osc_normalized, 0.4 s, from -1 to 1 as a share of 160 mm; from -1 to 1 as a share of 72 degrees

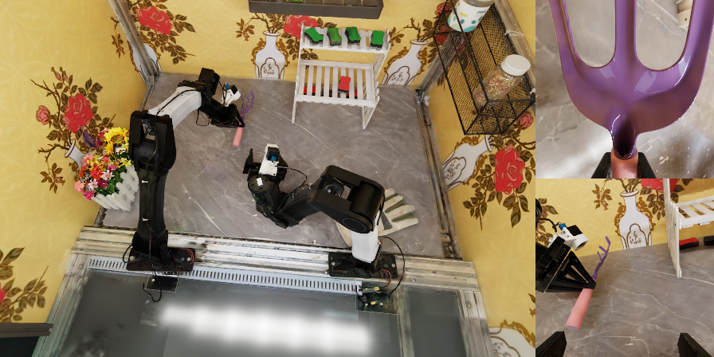R 311 -2 137, 99 6 -10, 4 -97 -23, 79. L 475 96 75, 11 -61 -78, -30 -77 56, 18. Camera -171 -36 897, 46 2 -89, 3 -100 -1

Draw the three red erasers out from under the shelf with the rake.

[0.000, 0.000, 0.000, 0.000, 0.000, 0.000, -0.69, -0.168, -0.260, 0.059, -0.205, 0.228, 0.078, 0.92]
